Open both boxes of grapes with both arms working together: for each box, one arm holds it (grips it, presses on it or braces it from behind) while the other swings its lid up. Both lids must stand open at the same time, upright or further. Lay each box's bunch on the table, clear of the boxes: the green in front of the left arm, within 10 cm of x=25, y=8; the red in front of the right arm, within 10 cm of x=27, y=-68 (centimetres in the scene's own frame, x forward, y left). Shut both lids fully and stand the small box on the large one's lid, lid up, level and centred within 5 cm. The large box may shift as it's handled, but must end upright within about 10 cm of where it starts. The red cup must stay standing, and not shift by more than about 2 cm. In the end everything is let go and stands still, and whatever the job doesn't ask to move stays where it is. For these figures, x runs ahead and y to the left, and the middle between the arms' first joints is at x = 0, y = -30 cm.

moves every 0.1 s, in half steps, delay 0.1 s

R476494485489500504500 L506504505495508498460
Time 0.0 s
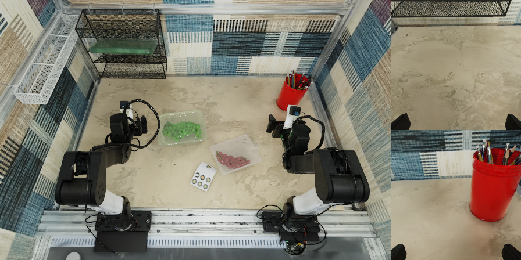C557 R589701396503522598600505495090 L432705400496543590600502503091

R451486467480502511500 L510508511491516496460
R441480460476504513500 L516510514489520495466
R440484462471508515500 L517508521487522494486
R444504468463512514500 L521508521486524496493
R442514467458514514500 L521510521486526496500
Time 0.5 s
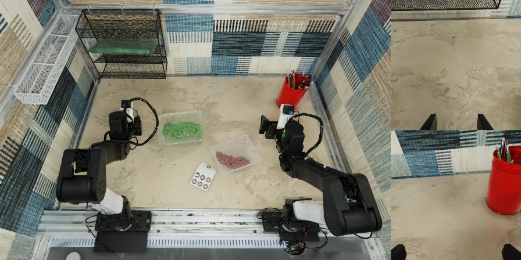C557 R578695391498527596599510499090 L434707401503547588600500496038

R440514468457516513500 L522514519485528495500
R441512471454518514500 L523516517481532494500
R462508478464518512500 L522512514485526495500
R460512482464518512500 L523512513485528493500
R451522482460516510500 L524514511484528493500
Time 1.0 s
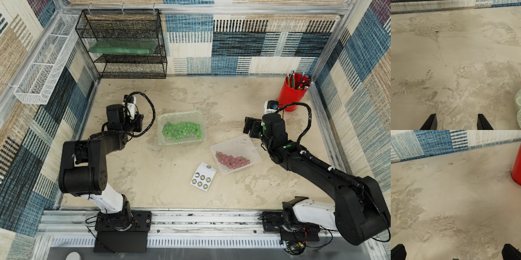C557 R561694387495550587598520494090 L437709405518555581598495481038

R443516485465514510500 L520514514485526493500
R438508487466514511500 L522512514485528493500
R439506485466514511500 L523514513484530493500
R441504489469514510500 L521514512485528493500
R436504486466514511500 L522514510484528493500
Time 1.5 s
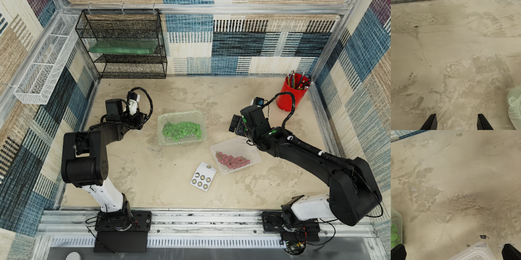C557 R546696385493567574596525487090 L440712408531561573594489468038

R434506485465514510500 L524514506484528493500
R435506484466510511500 L523512508484528493500
R429508481466508513500 L521514507484528493500
R427510476463508514500 L522516505482528492500
R430508479464508512500 L521516503482526492500
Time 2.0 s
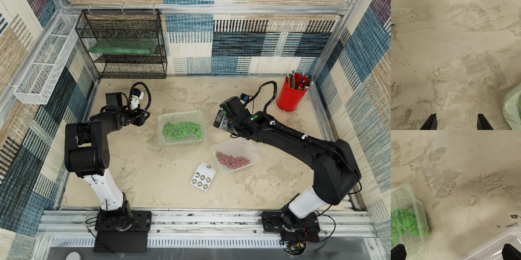C557 R531696385490579561593530477090 L443714411543566562589484457038

R424508479464506512500 L521516503483528490500
R429510477464506512500 L520516500483528490500
R432510476465506510500 L520514500483526490500
R455510478473504507500 L516512494486520492500
R464508477476504504500 L515508491486518492500
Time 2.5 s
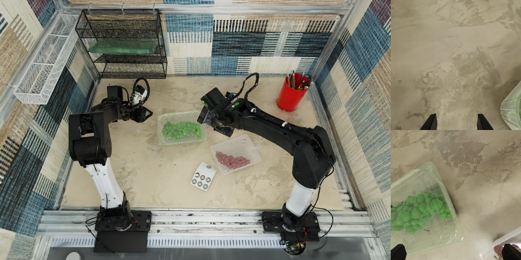C557 R516696384483587546589534469090 L446717414552569550581477447038

R470508480477504503500 L514508493488516492500
R464506483479502503500 L513506499489516491500
R467506485481502502500 L512506497491514491500
R475508482484502501500 L511506494491512491500
R479506484485502500500 L510506493491512491500
